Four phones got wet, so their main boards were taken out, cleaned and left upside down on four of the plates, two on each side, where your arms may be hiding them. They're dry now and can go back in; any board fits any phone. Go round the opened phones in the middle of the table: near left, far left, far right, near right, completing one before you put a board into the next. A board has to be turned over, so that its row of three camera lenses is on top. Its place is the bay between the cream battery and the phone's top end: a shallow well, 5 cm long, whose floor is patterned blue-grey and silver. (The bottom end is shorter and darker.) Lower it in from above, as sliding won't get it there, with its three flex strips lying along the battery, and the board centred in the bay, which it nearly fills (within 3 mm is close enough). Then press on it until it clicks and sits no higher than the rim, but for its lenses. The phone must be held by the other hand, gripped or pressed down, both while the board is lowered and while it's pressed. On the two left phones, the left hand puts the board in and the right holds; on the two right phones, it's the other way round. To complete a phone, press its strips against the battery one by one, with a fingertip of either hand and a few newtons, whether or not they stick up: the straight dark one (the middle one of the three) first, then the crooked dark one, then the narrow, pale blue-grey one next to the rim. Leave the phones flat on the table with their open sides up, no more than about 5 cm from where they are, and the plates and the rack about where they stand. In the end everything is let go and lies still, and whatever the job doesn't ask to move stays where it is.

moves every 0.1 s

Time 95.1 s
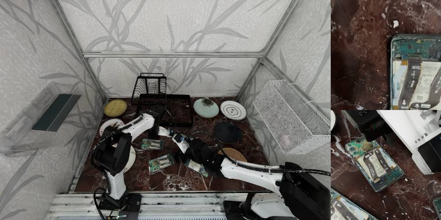C551 R512670322434552555563499577094 L484688345501599514492514401000

L498499498
L499502498
L499503499
L499503499
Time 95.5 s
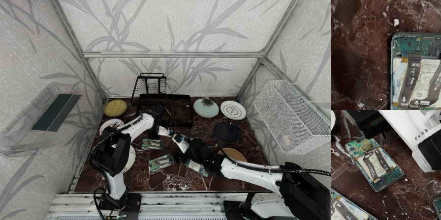C551 R512670322434552555563499577094 L484687345501599515493515401000

L499503499
L499503499
L500502499
hold
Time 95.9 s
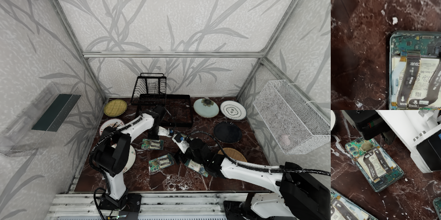C551 R512670322434552555563499577094 L484688345500599514493514401000

hold
L495501498
L490500496499498500500
L477498489498494500500
L466492486499489499500
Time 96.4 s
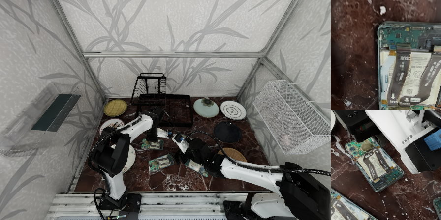C551 R512670322434552555563499577094 L480689342499599512496511401000

L450489479498483499540
L442488473496480499540
L438490472494476499540
L438492473493474499540
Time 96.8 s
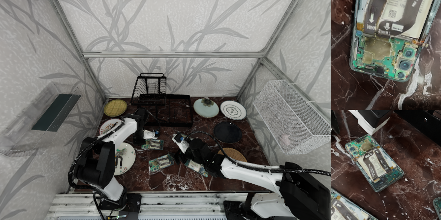C551 R512670322434552555563499577094 L459686335496600508519509402056

L440494484493472498540
L441496494493470497529
L444499512495471496513
L446499527496473496505
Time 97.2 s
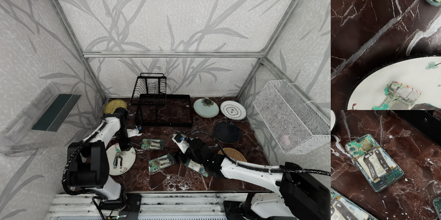C551 R512670322434552555563499577094 L438684334494600502551504414094

L450503541498476496500
L451505546498479496500
L453506547499482496500
L453506548499483495500
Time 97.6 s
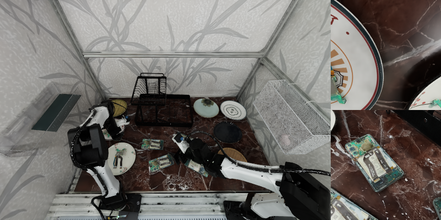C551 R512670322434552555563499577094 L419685350495600501570504428094

L458507541500486495500
L464507534499488495500
L477507520498492496500
L487506513498494496500
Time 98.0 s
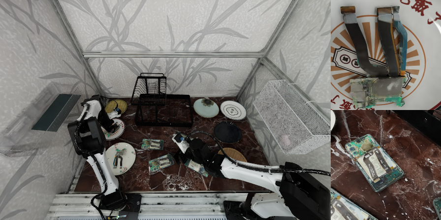C551 R512670322434552555563499577094 L406686361496600503578505438094

L496506504497497496500
L500505501497498496500
L501506500498499496500
L501506500498499496500
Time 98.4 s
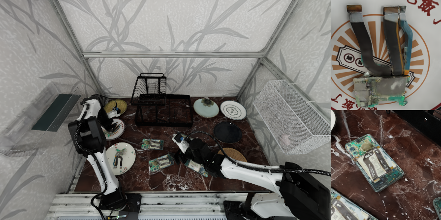C551 R512670322434552555563499577094 L405686362496600501579504439094

L501507501499499497500
L500506501499499497500
L500506502
L500503502
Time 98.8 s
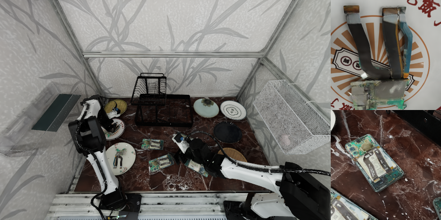C551 R512670322434552555563499577094 L405687362498600500580502439094

hold
hold
hold
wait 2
L497509502500500500492
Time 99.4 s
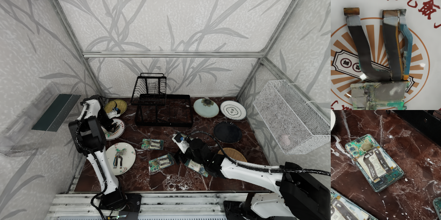C551 R512670322434552555563499577094 L406688362499600500580501440093

L495519503500499500492
L494525504500499500495
L495528504
L498526501
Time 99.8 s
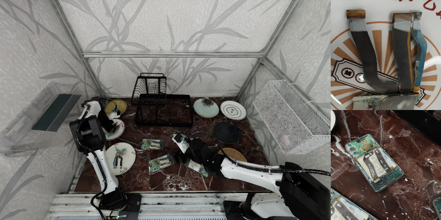C551 R512670322434552555563499577094 L404693363499600500580500440087

L499524500
L500520499
L500519499
L500515499500500500493
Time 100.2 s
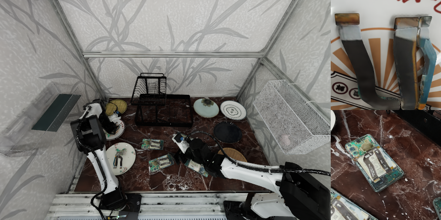C551 R512670322434552555563499577094 L404698363499600500580501440085

L500511499499500500493
L500508499
L500507499
L500505499
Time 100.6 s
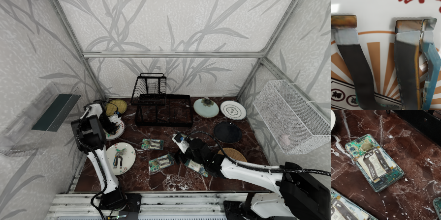C551 R512670322434552555563499577094 L404699363500600500580500440080

L500505499
L500505499
L500505499
L500504499500500500473
L500504498499500500473
L500504497499500500486
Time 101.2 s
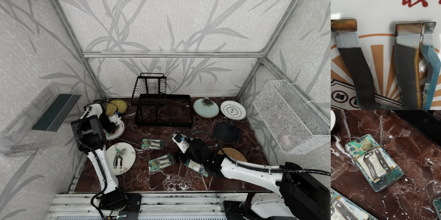C551 R512670322434552555563499577094 L404699363499600501580501440060

L500504497499500500494
L500504497499500500494
L500504497499500500494
L500504497499500500504
L500504497
L500497497
L500490498
L500490498
L500490498
L505471498
L510452497
L509454499
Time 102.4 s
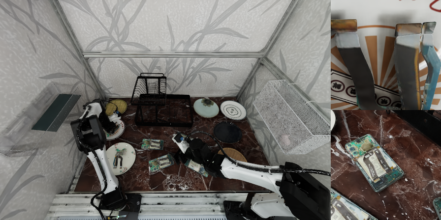C551 R512670322434552555563499577094 L405696363500600498581499441060

L506462501
L505471499
L504473501503500502500
L502473504505500502500
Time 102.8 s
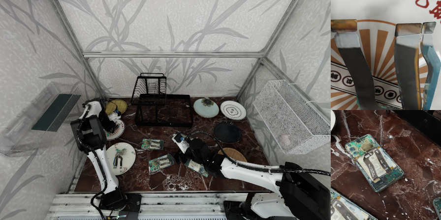C551 R512670322434552555563499577094 L406694361501600496581496442060

L502473505505501502500
L501475505505501502500
L500480504504501502500
L500490502
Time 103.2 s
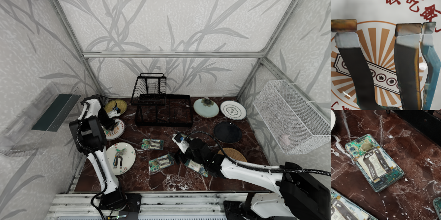C551 R512670322434552555563499577094 L406687363500600500581501441060

hold
L500504499
L499504500
L499504500
L499504500
L499504500
L500504500
L500504500
L500504500
L500504500
R502497498499499502500 L503501497501499500500
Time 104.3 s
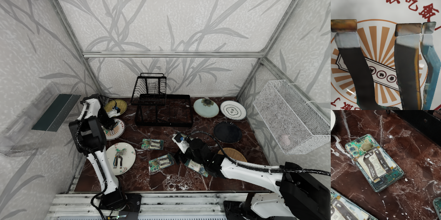C551 R512670322434552555563499577094 L406686363499600500581501441060

R503493497498499505500 L507498495502499500500
R508483492496496511500 L520491484506497499500
R513472487494495518500 L530478477511495499500
R520457479492491526500 L544461469520492498500
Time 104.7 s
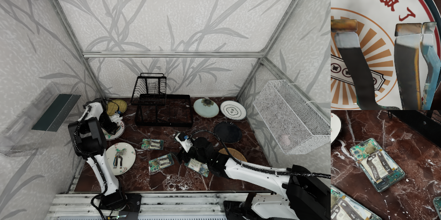C551 R515666321429547552562507578094 L413687354500600500582500442060

R521447473491488531500 L552452470527490497500
R523441466491483533500 L557452468532490494500
R523440461491480533500 L558455470533490491500
R525440456493476531500 L557458472535492486500
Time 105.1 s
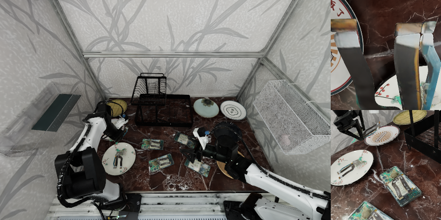C551 R525648316413523543548529583094 L431673338502596526585512449060

R526441452495474528500 L557458474536494483500
R529442448499473523500 L557457476536497479500
R530443445502472518500 L558455478536500476500
R528451448504474512500 L557455482533504472500
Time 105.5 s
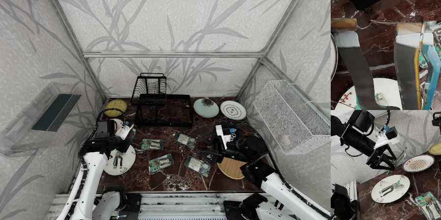C551 R536627305403499526524534591094 L449661327516580558588516454060

R524460453504477508500 L556455484531507470500
R516474463502481504500 L556455486528511468500
R511480471502486502500 L557455486526514467500
R506488480501490500500 L557453487523518466500
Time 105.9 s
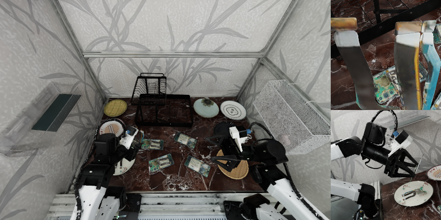C551 R542619297401492510507531595094 L465650319542554573585505448060

R503492486500494500500 L557450486522520466500
R501495491499496500500 L558449486519522465500
R501497494 L559446483518524465500
R501497496 L559442481516525465500
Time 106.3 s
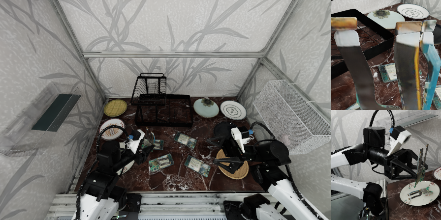C551 R542618295400492506503530595094 L483641314571527565570489429060

R501498497 L559438479515526465500
R501498498 L560436477512526464500
R501498499 L561436476509527464500
L561435473507527465500
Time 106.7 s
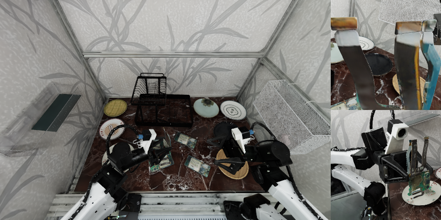C551 R542617294400492505503531595094 L505630307591503541540474412060

L560431472506526464500
L551432472505523466500
L542429474505520467500
L524429480507514471500
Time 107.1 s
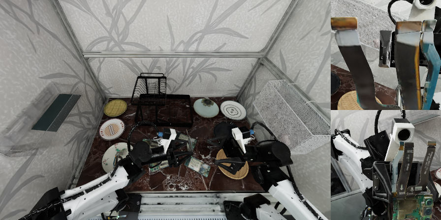C551 R542617294400492505503531595094 L526624300598487516510463408060

L512434484508509474500
L500450489507505480500
L496465492506502486500
L494474494505501489500
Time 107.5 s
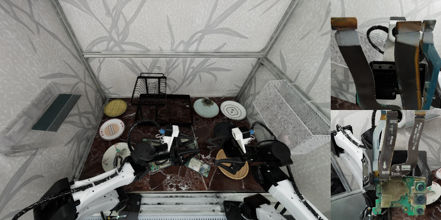C551 R542617294400492505503531595094 L529615298596474510500465407060

L494477495504500491500
L495479497504500492500
L495481497504500493500
L495483498504500494500
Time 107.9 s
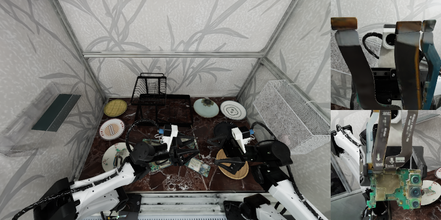C551 R542617294400492505503531595094 L528612297595470509499466406060

L496487499503500495500
L497492499502500497500
L499497499
hold
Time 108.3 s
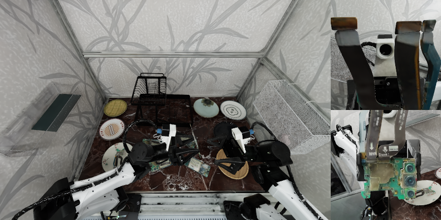C551 R542617294400492505503531595094 L528609296594466508497468405060

hold
hold
hold
R490498501500500501500
R482497502500501502500
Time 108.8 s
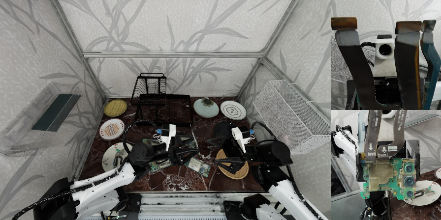C551 R542617294400492505503532595094 L527609296594466508497469405060

R478496504501501503500
R479498506501503502500
R483499509501504502500
R486497507502504502500
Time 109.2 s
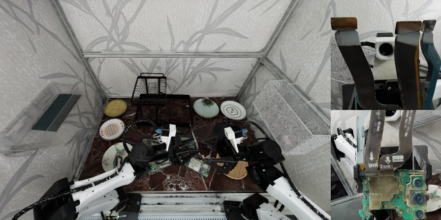C551 R535616294401490505501532595094 L527609296594466508497469405060

R488498507502503502500
R489498505502503501500
R489497504502502501500
R489496503503502501500
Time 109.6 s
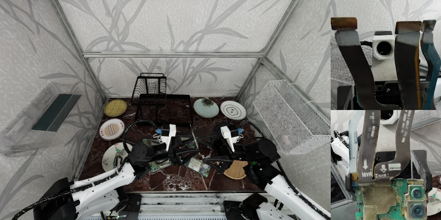C551 R532615295401490506502533595094 L527609296594466508497469405060

R490498503
R492500503
R495501502
R497501502
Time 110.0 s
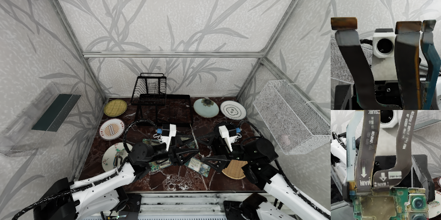C551 R531615295401489507503532595094 L528609296594466508497468405060

R497501501
R497501500501500500460
R497501500501500500460
R498501500501500500478
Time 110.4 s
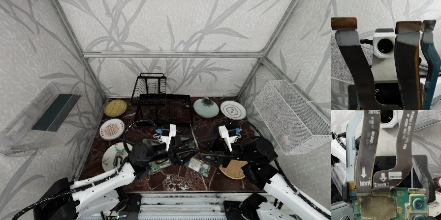C551 R530615295401489507503532595060 L528609296594466509497468405060

R498501501501500500494
R498501501501500500494
R498501500501500500494
R499501500501500500504
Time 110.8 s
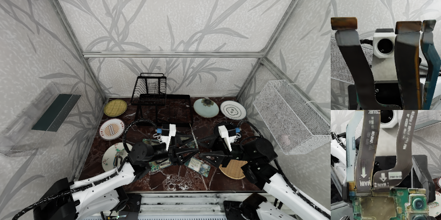C551 R530615296401489507503531595060 L527609297594466509497469405060

hold
hold
hold
L500500500499499500519
L500500500499499500519
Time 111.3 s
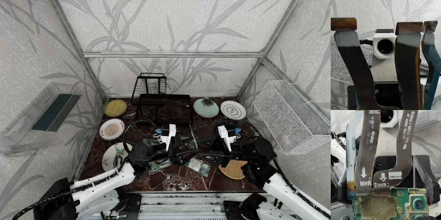C551 R530615296401489507503531595060 L527609296594466508497469405071

L500500500499499500512
R502498500
R503498499
R503498499
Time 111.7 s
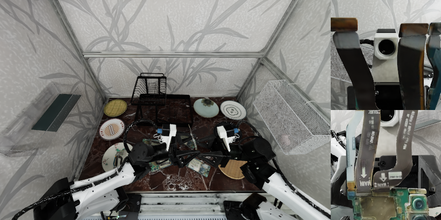C551 R529616296401489507503530595060 L528610297594467509498468405077

R506497499 L495501500
R509496499 L491502499
R517501506498502498500 L486513506500498503500
R523507511496505496500 L482527513500495507500
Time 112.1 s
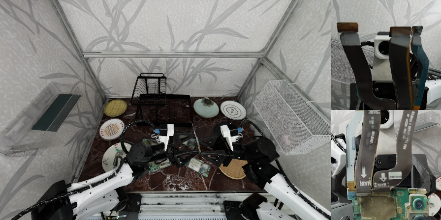C551 R533615297401489510507529595060 L525609298593466512500468405077

R528521522494510490500 L482548528498491513500
R529534530492513485500 L485563537497488519500
R526545536491516478500 L488572544498486523460
R522552538491516473500 L491578547498486525460
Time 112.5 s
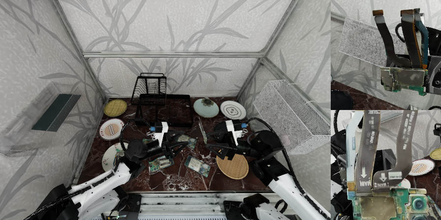C551 R541621306403501525524532592060 L520621309594478525517467407059

R517558537491515469500 L494583547498487527460
R516563537490514465500 L494584546498487528461
R514567534491511462500 L495581544499488528471
R513566531492508461500 L496576545500489528494
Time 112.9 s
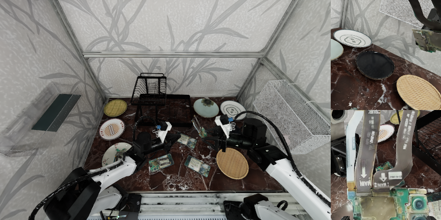C551 R546638322416536540550526582060 L518649325591509540541470414000

R512568527492503460500 L499571546502490528500
R510569524492499460500 L501566547504491527500
R511570522492494460500 L504566546504492527500
R513571520492491461500 L505568545504493527500
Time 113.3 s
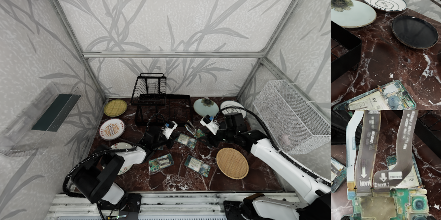C551 R547658331437569535558512581060 L520670340581533548556482419000

R514563515492489466500 L505562540504495525500
R514556511493488470500 L504555533503496522500
R511539505495490479500 L502540522503498517500
R507527501496491485500 L501529515502499512500
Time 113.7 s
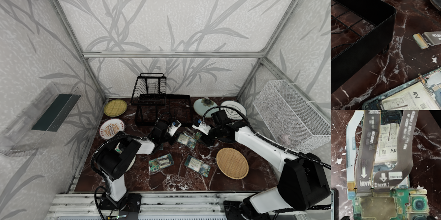C551 R551675337457586525552501585060 L522685351570548553562495422000

R504514497497494491500 L500519506502500508500
R501507497497495495500 L499513502501501505500
R499505495497497498500 L499511499500501503500
R498505495496498499500 L499509499
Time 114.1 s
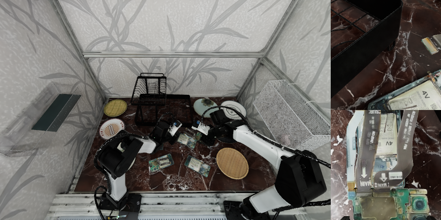C551 R552676337461589525549497587060 L521687353568550554563499422000

R497506494496498500500 L500509499
R497506494496498500500 L500509499
R497505495497498500500 L500508499
R497502496 L500504499
